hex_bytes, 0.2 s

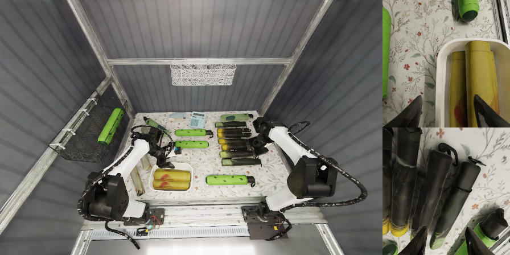R 363 682 359, 0 100 2, 35 1 -94, 46. L -110 665 296, 57 82 -6, -3 -5 -100, 60. Camera 795, -1 77 63, 100 1 0

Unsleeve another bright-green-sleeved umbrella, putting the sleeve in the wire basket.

7997B47D580A81C7267E486D73A88A7EC7DF80252D
